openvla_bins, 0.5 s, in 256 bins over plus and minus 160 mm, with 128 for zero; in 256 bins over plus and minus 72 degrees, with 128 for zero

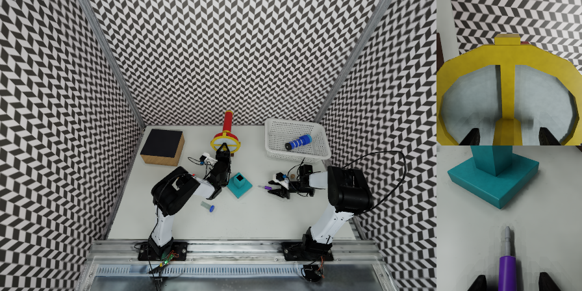R 274 218 930, -84 14 52, 25 -76 60, 47. L 34 14 898, 12 -79 60, -10 -62 -78, 54. Camera 881, 0 -62 -79

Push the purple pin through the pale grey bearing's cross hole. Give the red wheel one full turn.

128 128 128 128 128 128 11 129 128 128 128 128 128 38
